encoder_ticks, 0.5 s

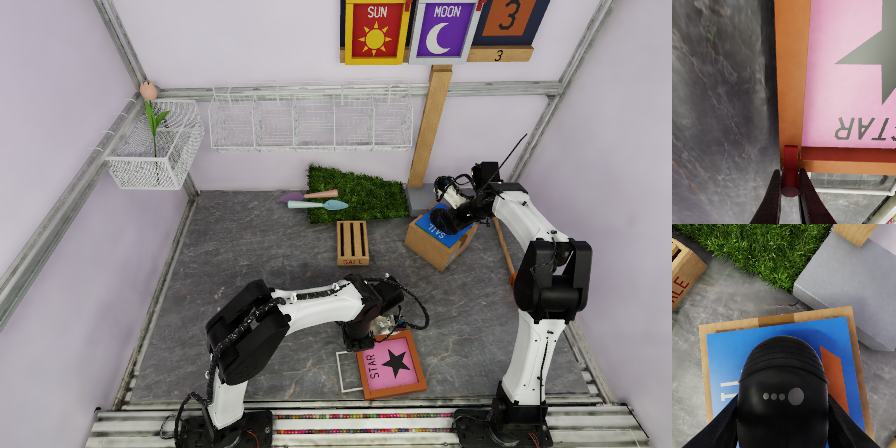R joints 0 120 103 -48 -17 -32, 507 -268 125, 42 28 -86, 56 -83 0, 61. L joints -62 109 75 -55 -4 26, 194 15 41, 5 2 -100, -99 -11 -5, 13. Camera -117 64 877, 63 -1 -77, -1 -100 0
2050,3409,3223,1506,1855,1684,61,1338,3286,2903,1427,2000,2339,13

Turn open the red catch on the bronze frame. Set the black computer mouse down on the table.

2044,3312,3161,1469,1853,1678,45,1337,3289,2908,1424,1998,2663,0
